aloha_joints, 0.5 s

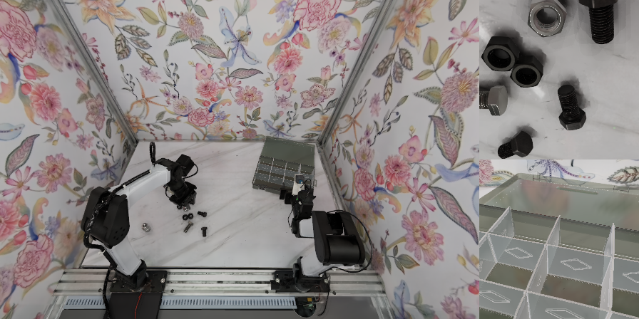R joints -2 88 15 57 3 -3, 370 -321 105, 95 -7 -30, -6 -100 4, 95. L joints -24 102 76 -65 13 -81, 278 142 101, -9 -20 -98, 85 -53 3, 29. Camera -135 -69 899, 64 0 -77, 0 -100 0
[-0.414, 1.777, 1.331, -1.127, 0.225, -1.421, 0.31, -0.028, 1.542, 0.259, 0.988, 0.045, -0.049, 1.00]

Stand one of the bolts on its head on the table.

[-0.458, 1.849, 1.280, -0.984, 0.267, -1.683, 0.30, -0.028, 1.542, 0.259, 0.988, 0.045, -0.049, 1.00]
